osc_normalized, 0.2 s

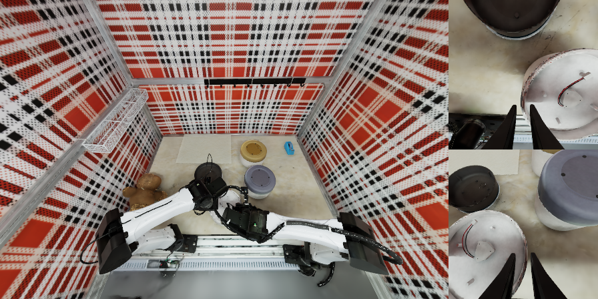R 169 1 111, 66 9 -74, 11 -99 -3, 24. L 159 162 107, 18 2 -98, 10 -99 0, 22. Camera -49 62 796, 64 6 -77, 8 -100 -1

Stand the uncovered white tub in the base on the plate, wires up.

[0.004, 0.000, 0.001, 0.000, 0.000, 0.000, 0.49, 0.002, -0.001, 0.005, 0.000, 0.000, 0.000, 0.48]
